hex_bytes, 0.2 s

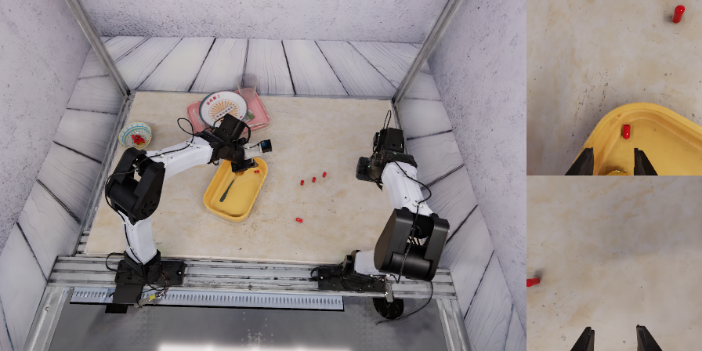R 345 830 470, 9 91 41, 98 0 -21, 30. L -26 857 532, 53 81 26, 15 21 -97, 28. Camera 951, 1 87 48, 100 -1 0

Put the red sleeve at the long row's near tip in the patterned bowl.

800800800800800800A777B480A8E780582683BC69
